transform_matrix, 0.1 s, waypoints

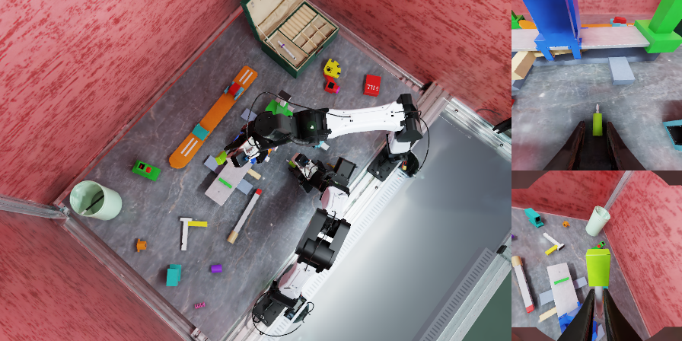R 376 88 277, 57 64 -52, 81 -31 50, 10. L 228 -52 16, 85 2 -53, 2 -100 0, 27. Camera 149 255 1323, 13 -16 -98, -77 -64 0
right matrix: -0.155 0.810 0.566 0.376 0.702 -0.312 0.640 0.088 0.695 0.496 -0.520 0.277; gripper: 0.010
left matrix: 0.527 0.016 0.849 0.228 0.006 -1.000 0.015 -0.052 0.850 -0.003 -0.527 0.016; gripper: 0.027

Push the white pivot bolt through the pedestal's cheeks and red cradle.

right matrix: -0.148 0.843 0.518 0.363 0.701 -0.280 0.656 0.096 0.698 0.460 -0.549 0.265; gripper: 0.000
left matrix: 0.526 0.015 0.850 0.204 0.006 -1.000 0.014 -0.043 0.850 -0.002 -0.526 0.045; gripper: 0.028
